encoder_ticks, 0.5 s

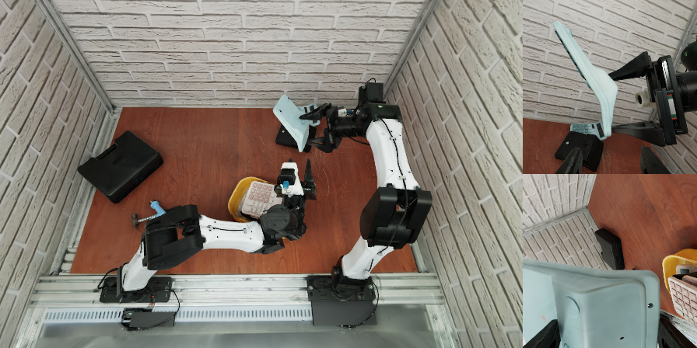R joints -6 98 95 -62 -59 47, 390 -197 288, 30 83 -47, -46 -30 -83, 77. L joints -76 124 80 69 -64 5, 272 -165 286, 97 -17 18, -22 -93 29, 45. Camera -122 -48 911, 50 -2 -86, -1 -100 2
1985,3166,3130,1345,1376,2586,77,1186,3455,2962,2828,1321,2110,45

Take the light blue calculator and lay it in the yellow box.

1990,3149,3130,1364,1365,2593,60,1186,3455,2962,2828,1321,2110,44
